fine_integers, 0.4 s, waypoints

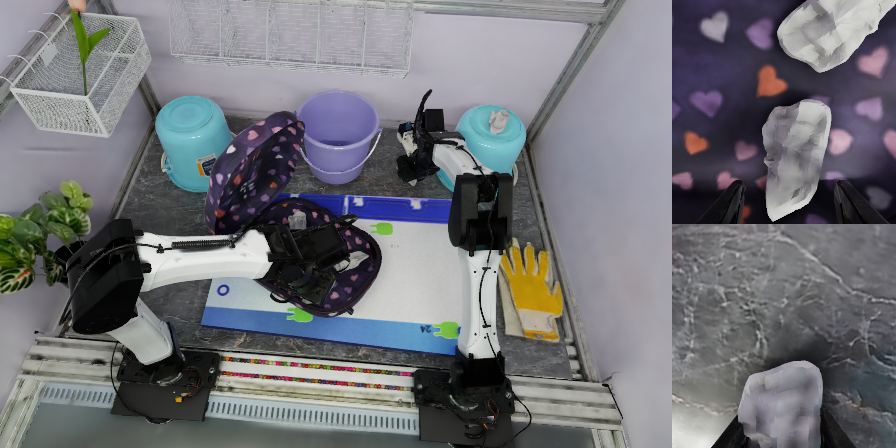R 567 -201 18, 41 19 -89, 42 -91 -1, 43. L 175 22 76, 21 -16 -97, -39 -92 6, 57. Camera -154 -32 865, 53 2 -85, 7 -100 2
56672,-20138,1825,-28929,-6286,-6822,4346,17528,2243,7642,29470,-5936,3612,5692

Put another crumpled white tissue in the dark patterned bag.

56382,-20059,3036,-28834,-6445,-6660,3152,16707,5922,12017,28338,-6862,4050,5806
